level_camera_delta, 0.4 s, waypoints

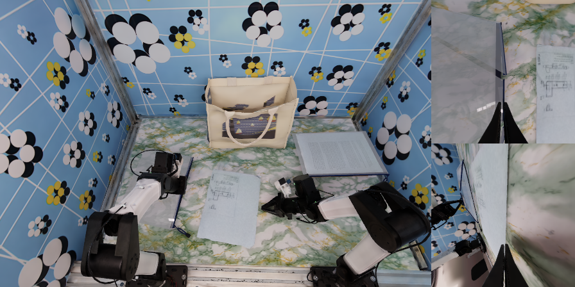R 160 871 356, -81 56 16, 55 83 -11, 0. L -169 823 434, 19 89 42, 98 -12 -18, 5. Camera 893, -3 79 61, 100 4 0

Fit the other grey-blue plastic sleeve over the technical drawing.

R500500500500500500500 L530506461496502495495
